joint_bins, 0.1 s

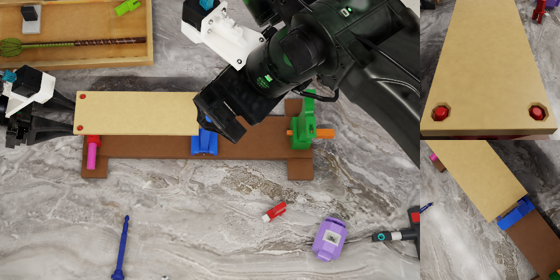R joints 37 100 104 -75 -13 -11, 289 -44 233, 13 38 -92, 77 -62 -15, 93. L joints 7 120 71 -64 69 114, 321 183 77, -4 -94 -33, -100 3 2, 28. Camera -4 -6 834, 36 -2 -93, 1 -100 3

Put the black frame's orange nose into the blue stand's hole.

126 114 106 135 136 149 255 128 127 128 126 130 128 76
